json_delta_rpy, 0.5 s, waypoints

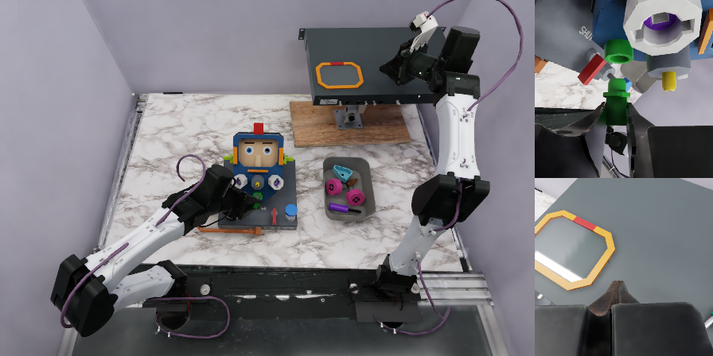R 518 -290 372, 79 55 -28, 57 -82 -2, 0. L 210 75 155, 47 -49 -73, 65 -37 66, 19. Camera -164 42 956, 49 -1 -87, -1 -100 1

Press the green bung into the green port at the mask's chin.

{"right": {"rotation": {"roll": 0.0, "pitch": 0.0, "yaw": 0.1}}, "left": {"position": {"x": 10.1, "y": -2.1, "z": -11.1}, "rotation": {"roll": 0.7, "pitch": -0.8, "yaw": 0.5}, "grip": 0.06}}
